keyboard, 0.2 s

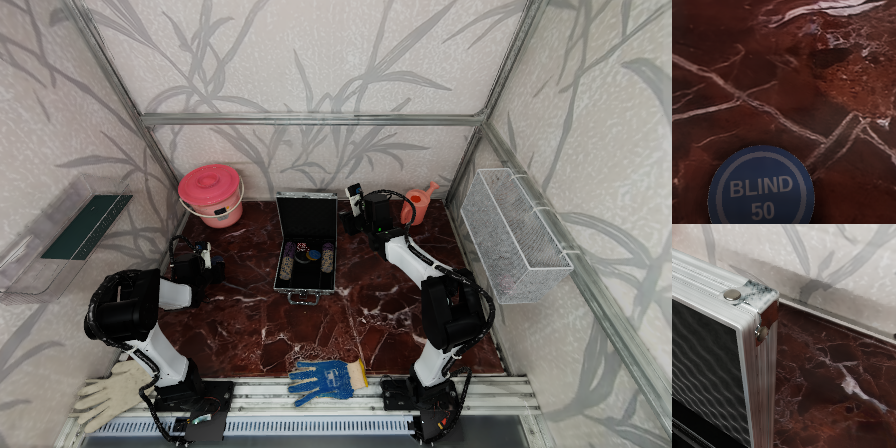R 45 675 608, -43 45 78, 88 1 48, 57. L -435 864 522, -7 59 80, 100 0 9, 57. Camera 886, 0 77 64, 100 0 0

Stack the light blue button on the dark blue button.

R> x1 L> d29 r24 s8 e2
